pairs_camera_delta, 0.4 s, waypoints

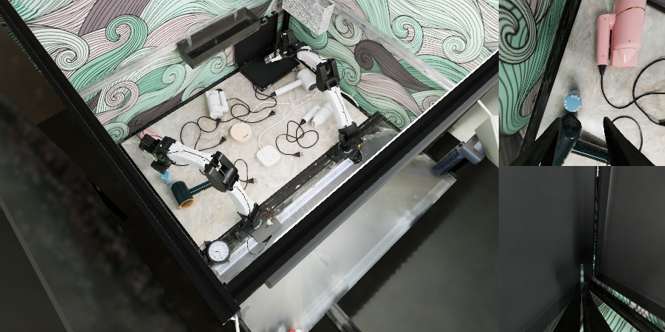R 148 -641 1818, -42 -21 88, -40 -83 -39, 3. L -377 -5 1411, -27 25 93, 50 -79 35, 56. Camera 1401, 1 -45 -89

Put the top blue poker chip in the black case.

R: position x=-1 y=+12 z=+31 rotation rx=-2.4 ry=+0.7 rz=-0.4 grip=-3 | L: position x=-11 y=+23 z=+16 rotation rx=-2.8 ry=-2.6 rz=-1.7 grip=+1
